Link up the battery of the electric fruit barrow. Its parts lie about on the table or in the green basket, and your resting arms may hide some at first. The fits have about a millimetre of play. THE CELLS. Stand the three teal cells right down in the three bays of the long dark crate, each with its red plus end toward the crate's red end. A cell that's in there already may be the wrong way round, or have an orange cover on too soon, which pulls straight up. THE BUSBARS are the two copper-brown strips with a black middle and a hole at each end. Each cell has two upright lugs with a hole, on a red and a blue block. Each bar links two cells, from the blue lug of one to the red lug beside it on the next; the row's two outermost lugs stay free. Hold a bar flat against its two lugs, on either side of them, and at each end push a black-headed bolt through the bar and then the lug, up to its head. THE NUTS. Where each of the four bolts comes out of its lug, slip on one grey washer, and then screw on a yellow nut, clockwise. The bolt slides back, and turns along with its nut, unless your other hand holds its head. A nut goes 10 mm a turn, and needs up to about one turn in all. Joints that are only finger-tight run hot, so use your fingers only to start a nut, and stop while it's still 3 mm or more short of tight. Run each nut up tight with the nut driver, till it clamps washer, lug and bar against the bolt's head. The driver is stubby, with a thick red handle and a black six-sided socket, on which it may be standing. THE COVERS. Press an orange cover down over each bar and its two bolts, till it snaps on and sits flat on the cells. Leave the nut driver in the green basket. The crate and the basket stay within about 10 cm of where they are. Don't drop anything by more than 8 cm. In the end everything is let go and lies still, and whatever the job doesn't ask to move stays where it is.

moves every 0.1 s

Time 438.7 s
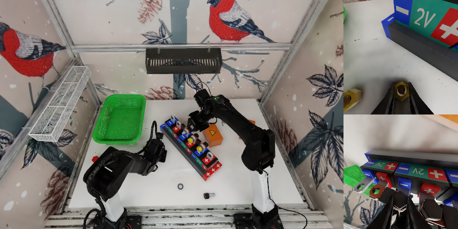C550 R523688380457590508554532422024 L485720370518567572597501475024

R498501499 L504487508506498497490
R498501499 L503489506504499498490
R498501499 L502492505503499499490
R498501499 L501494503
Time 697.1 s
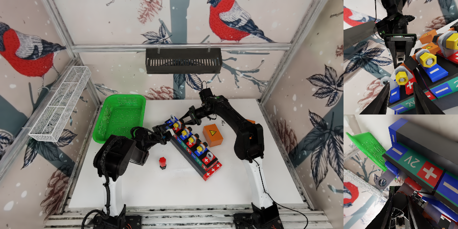C550 R512689392416554492547564439025 L503687384580501560546565439043

R498501500500500500476
R499501500500499500476
R499501500500499500476
hold
hold
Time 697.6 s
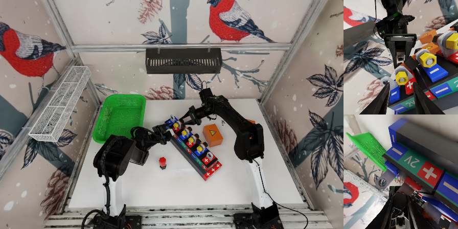C550 R512689392416554492547564439025 L503687384580501560546565439043

R499502500
R499503500
R499503500
R499503500
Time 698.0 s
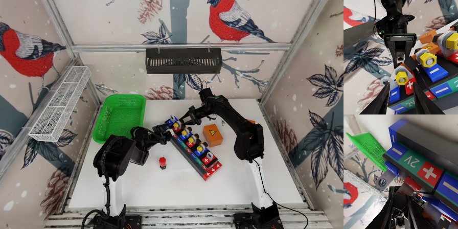C550 R512688392417555492548563439025 L503687384580501560546565439043

R499503500
R499503500
R499503500
R499503500
R499503500
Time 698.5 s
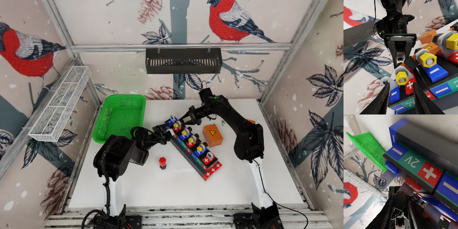C550 R512688392417555492548564440025 L503687384580501560546565439043

R499503500
R499502500
R499502500
R499502500
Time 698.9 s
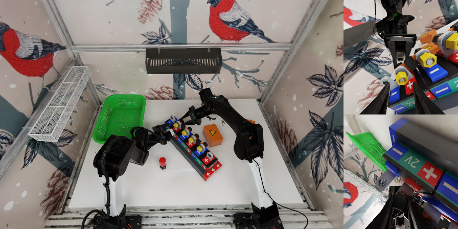C550 R512688392416554491548564440025 L503687384580501560546565439043

R499502500
R499502500
R499502500
R499502500
R499502500
R499502500
R499502500
hold
R499502500
L501500500494500496500
L501500501488500491500
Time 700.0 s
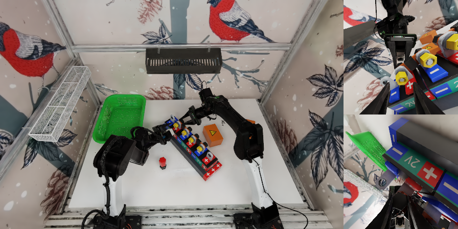C550 R512689392416554491548564439025 L503687384580501560547563438043

L502501501483500488500
L502501501481500486500
L503501502480499486500
L504501502480499486500
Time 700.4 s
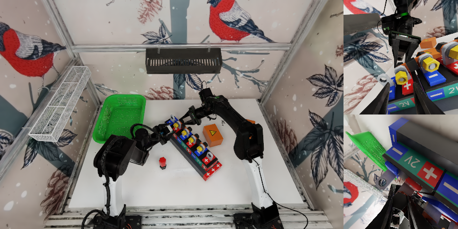C550 R512689392416554491548564439025 L503688384579501561554545429043

L506501504482499487500
L508500506485500488500
L506499506490500492500
R499502500 L507499506494499495500
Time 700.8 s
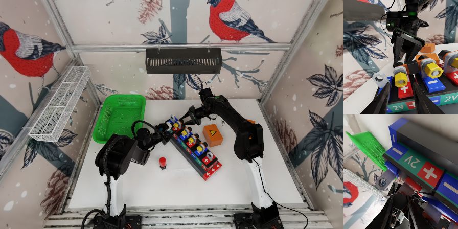C550 R512689392416554491548564439025 L504689385579501561558529424043

L507497506497499497500
L509497506
L506498505
L503499503
